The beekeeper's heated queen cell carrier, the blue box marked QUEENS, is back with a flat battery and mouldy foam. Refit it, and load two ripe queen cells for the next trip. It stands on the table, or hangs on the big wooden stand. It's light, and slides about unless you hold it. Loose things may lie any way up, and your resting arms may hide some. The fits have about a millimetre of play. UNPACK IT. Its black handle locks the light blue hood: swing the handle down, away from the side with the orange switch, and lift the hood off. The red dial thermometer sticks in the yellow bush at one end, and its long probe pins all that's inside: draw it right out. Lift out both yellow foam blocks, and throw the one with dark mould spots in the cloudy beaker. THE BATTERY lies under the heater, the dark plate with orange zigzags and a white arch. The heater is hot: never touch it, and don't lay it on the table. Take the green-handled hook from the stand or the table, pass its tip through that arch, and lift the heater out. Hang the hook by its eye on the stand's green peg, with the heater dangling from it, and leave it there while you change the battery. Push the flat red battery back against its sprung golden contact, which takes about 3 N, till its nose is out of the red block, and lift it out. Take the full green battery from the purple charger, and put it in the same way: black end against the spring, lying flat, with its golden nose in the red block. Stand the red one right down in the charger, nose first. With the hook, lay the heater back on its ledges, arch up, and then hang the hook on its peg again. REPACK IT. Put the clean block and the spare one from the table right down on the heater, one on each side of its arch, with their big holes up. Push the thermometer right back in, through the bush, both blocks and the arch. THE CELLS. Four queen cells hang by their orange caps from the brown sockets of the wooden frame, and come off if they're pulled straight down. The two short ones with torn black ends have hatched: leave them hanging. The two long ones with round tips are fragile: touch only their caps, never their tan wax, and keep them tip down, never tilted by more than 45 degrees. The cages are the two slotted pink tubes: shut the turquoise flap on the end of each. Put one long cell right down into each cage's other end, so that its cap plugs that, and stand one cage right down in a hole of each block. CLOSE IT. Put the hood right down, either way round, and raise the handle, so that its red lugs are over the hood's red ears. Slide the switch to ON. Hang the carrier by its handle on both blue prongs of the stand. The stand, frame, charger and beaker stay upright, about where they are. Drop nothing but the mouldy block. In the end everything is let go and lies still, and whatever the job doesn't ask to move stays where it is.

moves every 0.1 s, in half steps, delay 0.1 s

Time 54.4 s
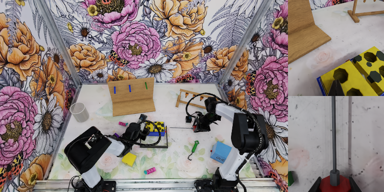C550 R578718359465594502505500600036 L502706363547543577586500449000

R505494485 L493522492492502507500
R504494488 L494522490492502507500
R503498490 L494522490492502507500
R499502493 L493522492493502505500
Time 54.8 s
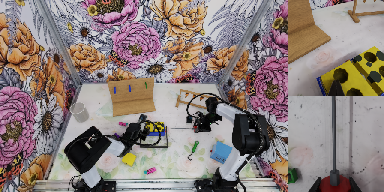C550 R578717358465594501504500600036 L502706363547543577586500449000

R500504496 L494522490492502507500
L494522490492502507500
L494522490492502507500
L494522490492502507500
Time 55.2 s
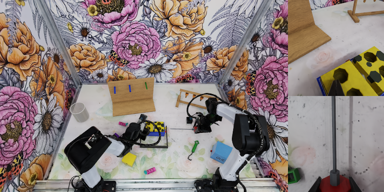C550 R578717357466594500504501600036 L502706363547543577586500449000

R500484509496508494490 L487514489488500510490
R500466518492514489490 L480506486485500513500
R498456548496518485490 L483488489488500510500
R492456574503518486490 L490468497494500504500
R491472573503516486490 L498454508501500498500
